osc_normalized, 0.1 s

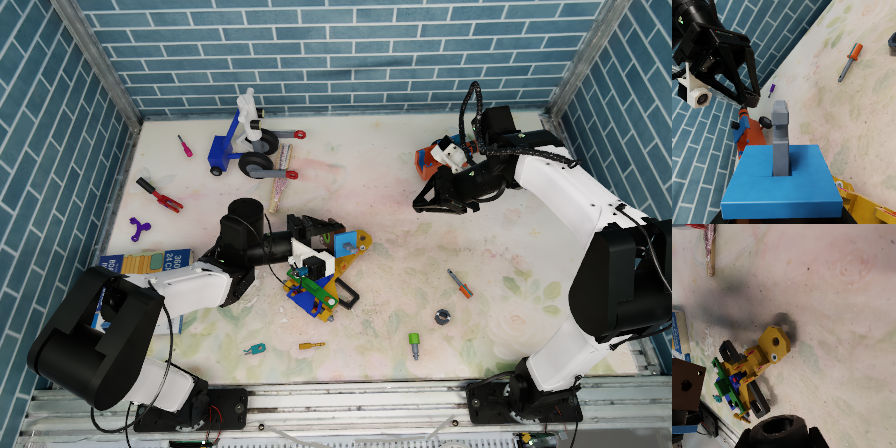R 345 -142 153, 12 64 -76, 8 -77 -64, 30. L 274 30 148, 24 -94 -23, -61 3 -79, 48. Camera -100 31 833, 51 0 -86, -2 -100 -1

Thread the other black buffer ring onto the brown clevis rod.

[-0.066, 0.042, 0.019, 0.028, 0.041, 0.016, 0.68, 0.000, 0.000, 0.000, 0.000, 0.000, 0.000, 0.26]
